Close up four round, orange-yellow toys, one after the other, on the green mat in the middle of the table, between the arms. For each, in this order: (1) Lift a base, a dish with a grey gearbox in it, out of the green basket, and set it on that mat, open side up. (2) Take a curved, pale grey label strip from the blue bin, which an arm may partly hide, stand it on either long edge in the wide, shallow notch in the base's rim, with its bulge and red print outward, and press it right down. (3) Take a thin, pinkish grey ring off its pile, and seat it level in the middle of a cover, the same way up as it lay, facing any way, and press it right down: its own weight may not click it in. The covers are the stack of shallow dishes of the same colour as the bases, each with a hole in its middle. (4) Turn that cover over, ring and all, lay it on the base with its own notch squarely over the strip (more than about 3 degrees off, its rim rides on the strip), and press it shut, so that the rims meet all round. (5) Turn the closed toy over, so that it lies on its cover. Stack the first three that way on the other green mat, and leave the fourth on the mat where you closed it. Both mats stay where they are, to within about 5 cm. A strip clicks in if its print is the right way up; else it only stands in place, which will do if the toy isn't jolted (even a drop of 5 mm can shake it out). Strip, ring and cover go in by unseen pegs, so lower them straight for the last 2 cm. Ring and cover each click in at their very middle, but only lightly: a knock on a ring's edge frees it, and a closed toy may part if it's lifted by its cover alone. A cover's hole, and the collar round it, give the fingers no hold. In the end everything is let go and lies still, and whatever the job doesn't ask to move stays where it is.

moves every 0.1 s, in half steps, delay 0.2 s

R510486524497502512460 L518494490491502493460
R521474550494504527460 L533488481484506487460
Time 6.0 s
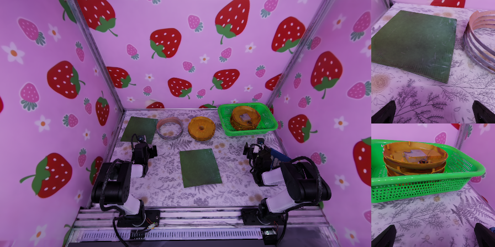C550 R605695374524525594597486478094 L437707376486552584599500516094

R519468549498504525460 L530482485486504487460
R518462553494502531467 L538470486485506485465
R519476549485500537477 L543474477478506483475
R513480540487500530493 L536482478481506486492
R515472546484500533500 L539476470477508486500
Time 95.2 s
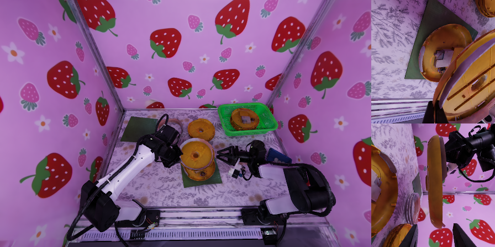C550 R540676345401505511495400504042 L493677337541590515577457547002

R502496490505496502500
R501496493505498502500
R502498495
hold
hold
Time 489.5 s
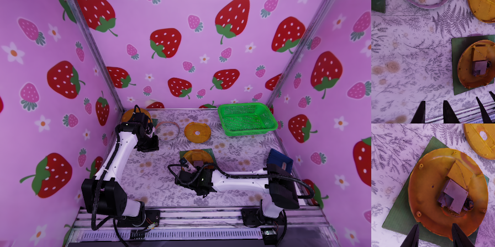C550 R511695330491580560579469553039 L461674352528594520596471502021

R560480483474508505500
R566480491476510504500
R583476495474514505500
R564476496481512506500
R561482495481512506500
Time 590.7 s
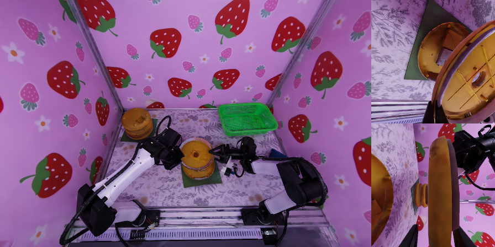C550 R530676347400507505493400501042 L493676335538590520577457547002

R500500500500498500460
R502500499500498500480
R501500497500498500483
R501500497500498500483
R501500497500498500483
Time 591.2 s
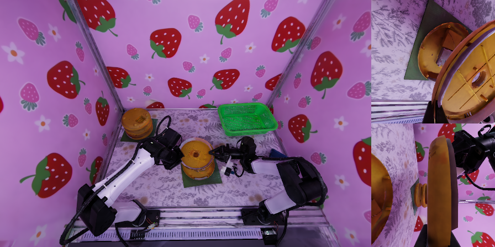C550 R530676347400507504493400501017 L493676335538590520577457547002

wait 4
L499498498500500500514
L497496497500500500507
L497498497
R498500496 L497496499
hold
hold
L491486495
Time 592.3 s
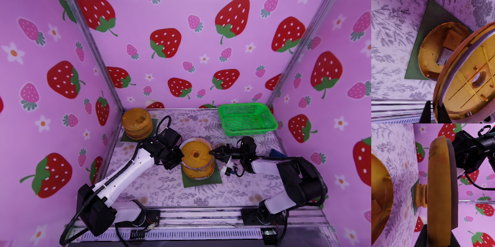C550 R530676347400507504493400501017 L493676335538590520577457548008

L485474491
L471464482
L458460473
L444468465500508504540
L436478462499516507540
R501500502480504500490 L447494473501532508524
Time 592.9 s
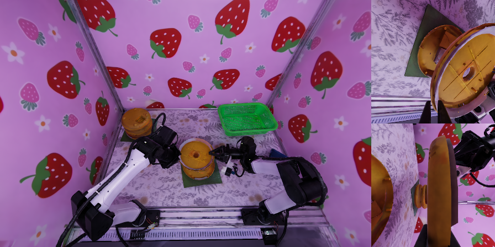C550 R530676346400507503493400501017 L489669334540589524575454548017

R501500502461506501490 L461504484506544508500
R501500502423508503490 L475510493510554509500
R501500502392510503490 L483510501514560507500
R501500502373512504490 L486510504516562506500
R501500502363512505490 L488512507518562505500
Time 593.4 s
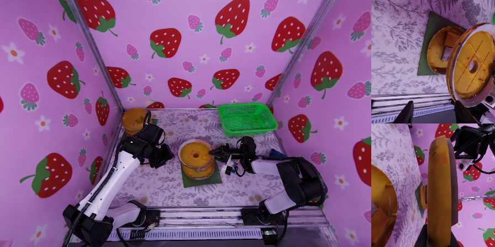C550 R530676346400507503493403522017 L480665333541588522582453532050

R501500502358512504490 L492514506518562507500
R501500502356512503490 L494514507520562507500
R501500502354512504490 L494514507522562506500
R501500502352512505490 L495514509522560506500
R501500502352512505490 L495516509522560506500
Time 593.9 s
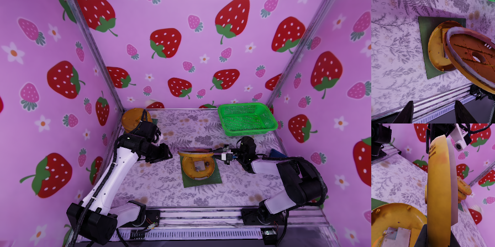C550 R530676346400508503499448585017 L477666336546587519589454498050

R501500502352512505490 L499518509522560506500
R501500502354512504490 L498518512522558506500
R501500502354512504490 L499516513524558505500
R501500502354512504490 L500516515524558505500
R501500502354512504490 L501514517526558504500
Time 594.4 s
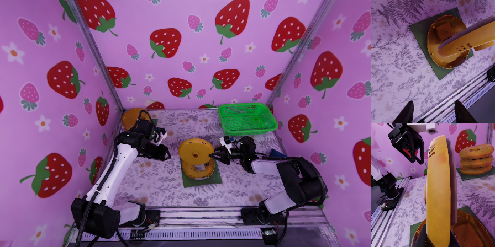C550 R530676346400508503505532595017 L475668338548586517584460464050

R501500502354512504490 L502514519525558502500
R501500502354512504490 L502514521525558502500
R501500502373512504490 L501514522525558502500
R501500502394510502490 L501516522524560500500
R509528501431516501490 L500514520524558500500
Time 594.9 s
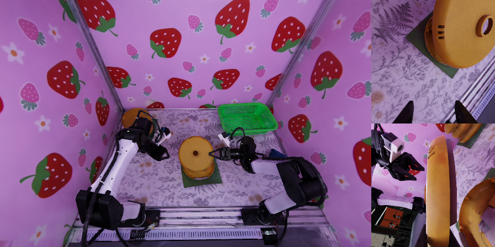C550 R530676346400508503508590544017 L474670342550586514571469437050

R514556498460522498490 L502514519522556499500
R516560497481522497490 L505512511516544497500
R518556501494524496490 L505512507514540496500
R517538508508522499490 L503512503509536496500
R517532508513522499490 L504512505507532497500
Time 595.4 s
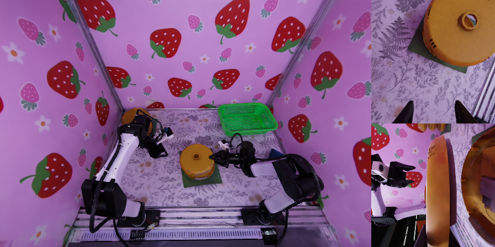C550 R531684345401511506511599495017 L473672347552585512548482414050

R515526509513520499490 L505512502505528496500
R513514510513518501490 L506510498502522495500
R509500511513512501490 L504512500505528496500
R507492510512510502490 L504514505505532496500
R506488508512508502490 L502516506505534496500
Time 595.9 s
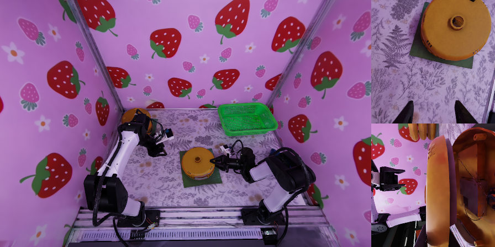C550 R533693344402514515513599492017 L472672349553584510533491406050

R505490507512506502490 L502518504507536495500
R507490506510506502490 L503516501507536495500
R506492504509506501490 L503514501508538494500
R504494505507504501490 L506512498504530494500
R503494503 L505512491498520494500
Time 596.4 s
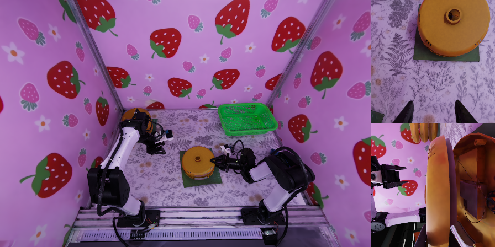C550 R534693344402513517513599495017 L471674353554584508515500401050

R502494504 L507510486493512494500
L507508486491508493500
L507510486491504493500
L507510486489504494500
L506510489491502495500
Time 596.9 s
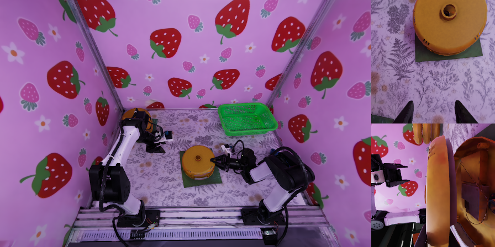C550 R534692345403512519512599497017 L471674354555583507505505400050

L504508489492502497500
L503504492
L501504493
L500504496
L499504498
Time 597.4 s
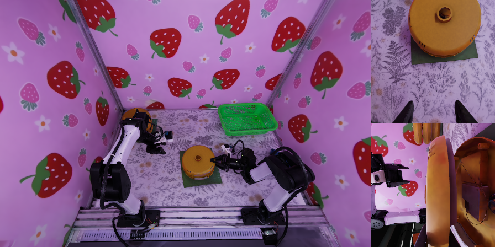C550 R534692345403512519512599497017 L472675353557582503504501400050

L499504498
L499504498
L499504498
hold
hold
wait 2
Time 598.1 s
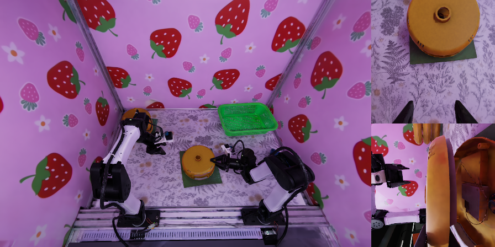C550 R534692345403512519512599498017 L472675352557582502504500400050

R502506499
R501512497499500498490
R501518497
R501524497
R502524499
R502522499
R501518502507502501490
R501516502507502501490
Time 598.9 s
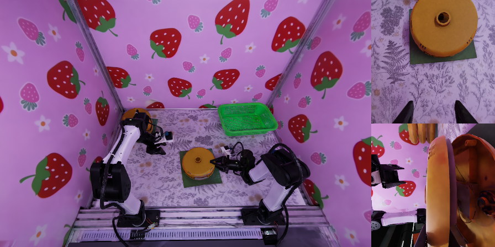C550 R534696344403514518513599495017 L472675352557582502504500400050

R499510503507502501490
R500502504507502501490
R500500504
R502502504
R501504502503500501518
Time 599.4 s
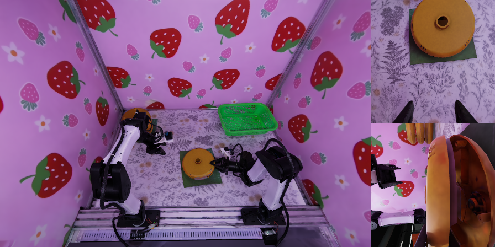C550 R534699344403514519513599497017 L472675352557582502504500400050

R501504502500502500518
R501502502500500500515
hold
hold
hold
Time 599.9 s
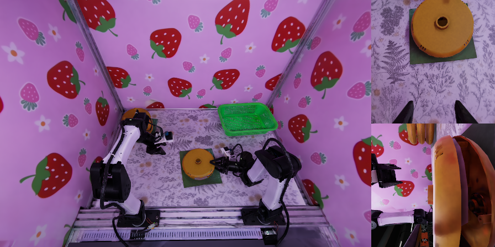C550 R534699344403513519513599498034 L472675352557582502504500400050

R504508500498502496500
R506514499497502493500
R510518498495502489500
R514520498494504487500
R516514497494504487500
R520514496493504488500
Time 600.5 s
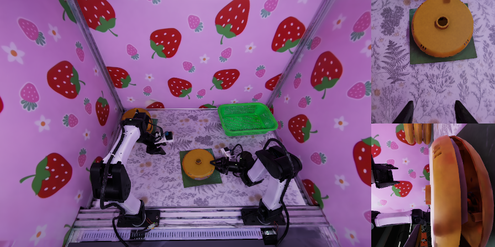C550 R535700344403516519516599498034 L472675352557582502504500400050

R521514493493502488500
R520514491491502489500
R519514488491500489500 L528510499
R516512487492498491500 L556522498
R514512487492498492500 L570526496
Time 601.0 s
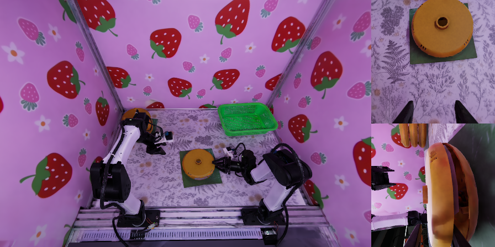C550 R538701345405521522521598498034 L472676352557582502504500400050

R512510488492498492500 L582522497
R512506486493496494500 L581518506506494498500
R510502487493496494500 L577514508507494497500
R510502489493496494500 L580514509507492497500
R510502489491496495500 L583516510507492497500
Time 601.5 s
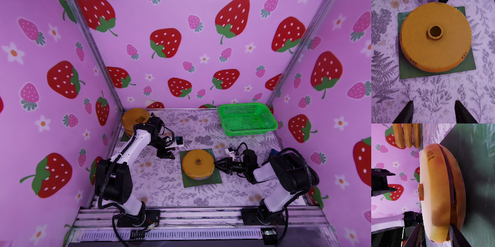C550 R541702344406526522526596496034 L486683349556583498501496400050

R509500492494496496500 L580516509507492497500
R509498492494496496500 L583520510506492498500
R509496492495496498500 L582524513505492496500
R508494494495496498500 L579526512503494497500
R506494493496496500500 L558516512503494497500
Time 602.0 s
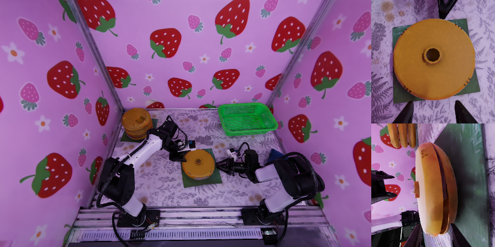C550 R544703343407530522530595494034 L501688348557582499501498400050

R501494493496496500500 L549510514506494498500
R498494494 L544506511506494498500
R498492494 L545506509506496498500
R497492497 L543506508505496496500
R497490497 L537504510505496496500
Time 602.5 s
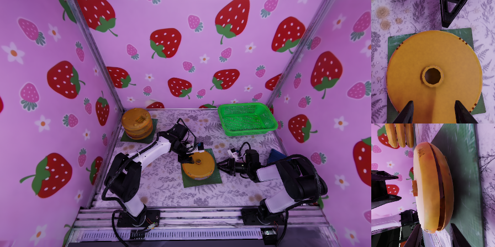C550 R545704342408532521531595493034 L511692348556583500503498400050

R497492499 L533502510505496496500
R497494499 L529502507
L531502506
L529502507
L527500508
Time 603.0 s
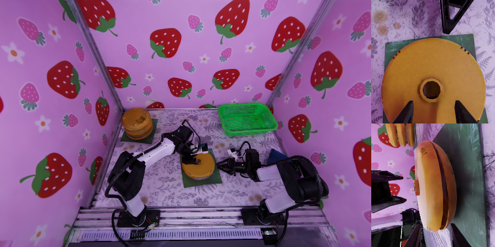C550 R545703342407531520531595493034 L515694347557582501504498400050

L523496508
L519492509506500498500
L517490508506500498500
L515490509505500496500
L515490509505500496500
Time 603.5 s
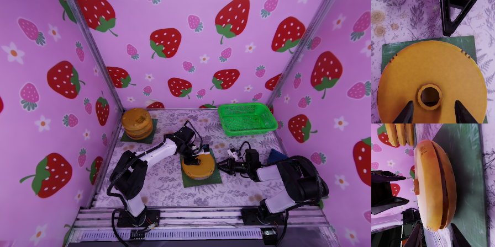C550 R544703342407531520530595492034 L517695347556583500504498400050

L515490509505500496500
L515490509505500496500
L512490508
L508490508
L502494506
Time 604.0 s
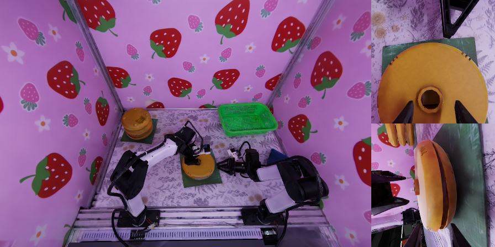C550 R544703342407531520530595492034 L518695347557582501504498400050

hold
hold
hold
hold
R500506504501496502524 L500518500
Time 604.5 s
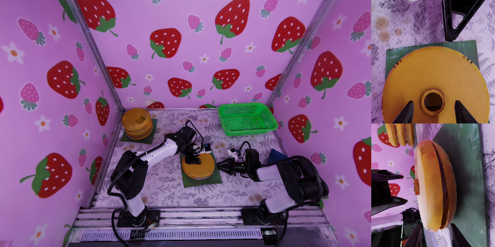C550 R544703342407531520530595492034 L519694348558582502504500400050

R498514510501490502524 L500536500
R495522513502486504513 L499544498
R496530511500484504500 L495552493
R496534502497482503500 L495544493
R496532500500482504500 L496534495
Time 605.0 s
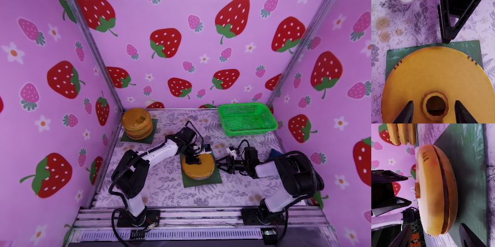C550 R544703345406530517529595495057 L520697349558581503504501400050

R496524495499486503500 L496532495
R499520487496490502500 L495532493
R500516485494494501500 L494530492
R501516487494496501500 L494524492
R502516488494498501500 L494520492
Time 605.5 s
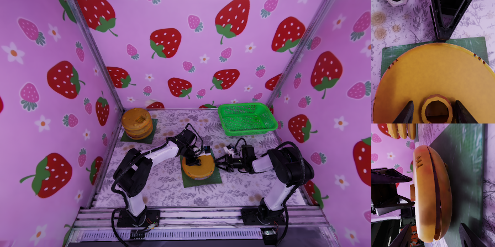C550 R543706347405528511528596499057 L520701349559581504504501400050

R502516488494498501500 L493518490
R502512490494498501500 L493518490
R501508493 L491518489
R501504493 L493516490
R500504496 L493514490
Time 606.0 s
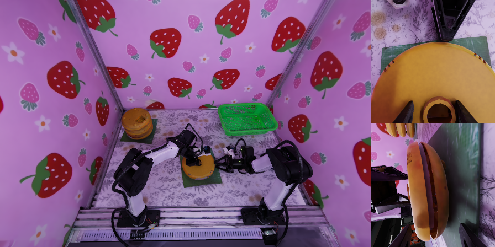C550 R543707346404527509527596498057 L520702349559581504504502400050

R500502496 L496492495
R501502497 L496478495
L496468495
L496468495
L499460498
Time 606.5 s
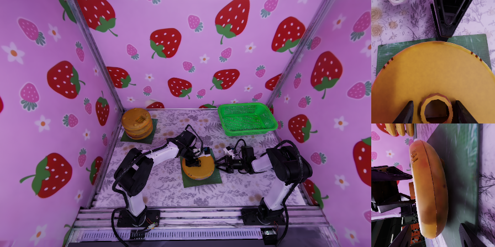C550 R543708346404527508527596497057 L520703348558582503504500400050

L502454504
L504448505
L505444507507502495500
L505444507507500495500
L504442505508500494500
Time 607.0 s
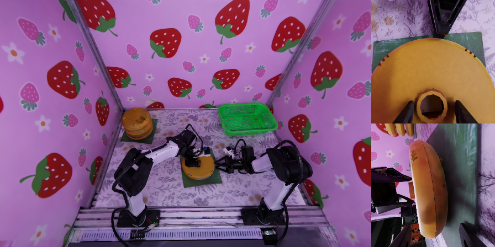C550 R543708346404527508527596497057 L519702347556583500505497400050

L505444507508500494500
L505446507508502494500
L508450508508502494500
L507454506508502494500
L507456506508500494500
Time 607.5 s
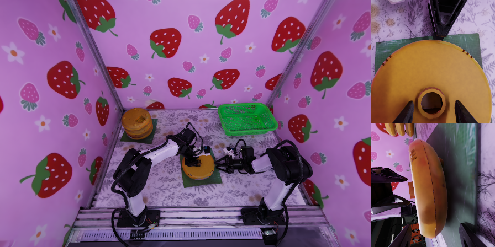C550 R543708346404528508527596497057 L518700347555583499505496400050

L507458506508500494500
L507462506508502494500
L504474505507500495500
L501490502
hold
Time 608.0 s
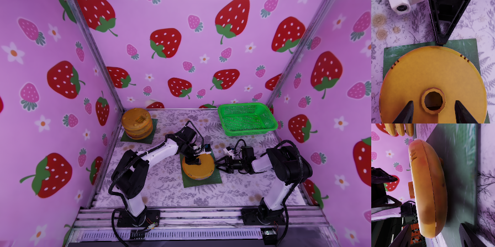C550 R543708346404528508527596497057 L519695348557582502504499400050

L500504500
L500504500
L500504500
L500504500
L500504500
L500504500
L500504500
L500504500
hold
R487500501 L480496500492486501470
R475498502 L463488501484472503470
R467498505 L447480499480460504484
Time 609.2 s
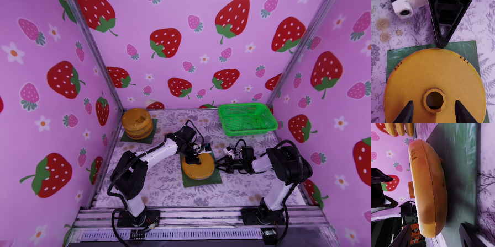C550 R543708346404528508527596497057 L519694348558582503505500400043

R464498511 L436476499476452506500
R468498516504504498500 L432476499475448507500
R469498518506506498500 L433482496472446506500
R477496518506506498500 L430486493472444506500
R484496518506506498500 L429488491472444506500
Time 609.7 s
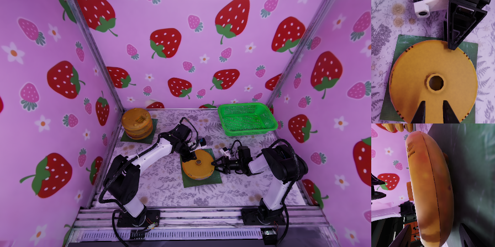C550 R538708344404527505527596496057 L512689349556583508527491404021

R490496517504508498500 L430486493474444505500
R491496515504506498500 L432486494474444505500
R492496512504506498500 L431488493474444505500
R494498511504504498500 L431488491474444505500
R494498511504504498500 L431488491474444505500
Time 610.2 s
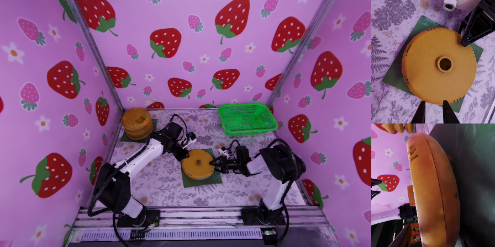C550 R536708345404527506527596496057 L501684349551585514556480420021

R496498511504504498500 L430488489474444505500
R496498511504504498500 L430488489475444507500
R495498509 L431484491475446507500
R497498508 L431480493475446507500
R498498505 L432474494476444506500
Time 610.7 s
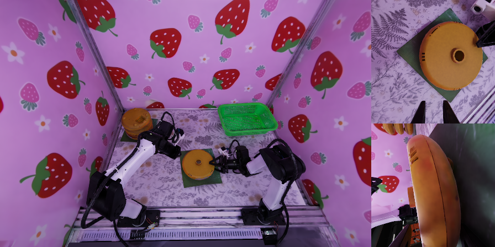C550 R535708346404528508528596496057 L489681348544588518579472446021

L452478495485460504500
L456478493486462504500
L458480494486464504500
L455480497489464505500
L464482498493474503500
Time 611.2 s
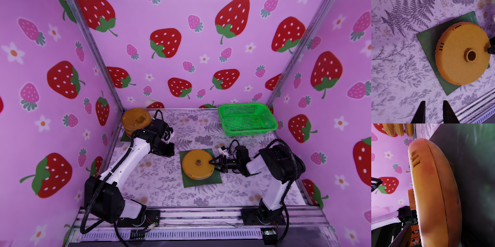C550 R535708346404528509528596496057 L481678347537591518591469472021

L470484496493476503500
L472484497495478504500
L471484497495478504500
L471484497495478504500
L469482498495478504500
